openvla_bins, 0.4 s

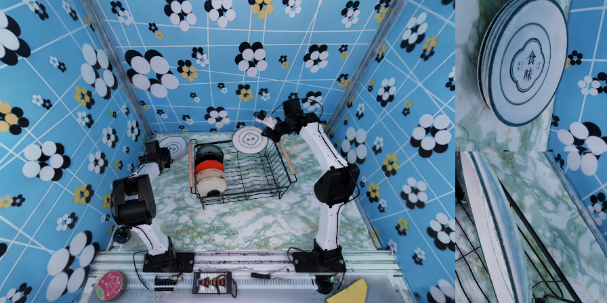R 173 -86 885, -55 12 82, 45 -79 42, 6. L -319 15 986, -3 -21 98, -8 -97 -21, 25. Camera 882, -1 -64 -77

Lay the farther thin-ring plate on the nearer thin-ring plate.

110 135 110 68 126 202 0 147 118 53 138 160 164 100
